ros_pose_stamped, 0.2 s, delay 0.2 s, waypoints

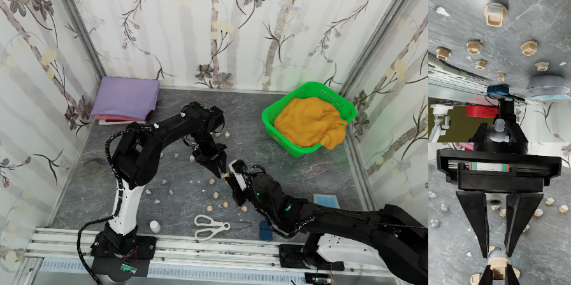R 213 -30 124, 64 65 -41, 71 -70 0, 13. L 241 1 107, -48 -45 -75, 74 -67 -7, 19. Camera -155 18 877, 56 1 -83, 5 -100 2
right_pose: {position: {x: 0.2127, y: -0.0299, z: 0.1244}, orientation: {x: -0.776, y: -0.325, z: -0.500, w: 0.208}}
right_gripper: {position: 0.0127}
left_pose: {position: {x: 0.2411, y: 0.0013, z: 0.1071}, orientation: {x: 0.851, y: 0.388, z: -0.336, w: 0.112}}
left_gripper: {position: 0.0190}

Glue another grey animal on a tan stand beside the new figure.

right_pose: {position: {x: 0.2124, y: -0.0301, z: 0.1235}, orientation: {x: -0.776, y: -0.325, z: -0.500, w: 0.208}}
right_gripper: {position: 0.0071}
left_pose: {position: {x: 0.2424, y: -0.0008, z: 0.1142}, orientation: {x: 0.853, y: 0.385, z: -0.332, w: 0.120}}
left_gripper: {position: 0.0137}
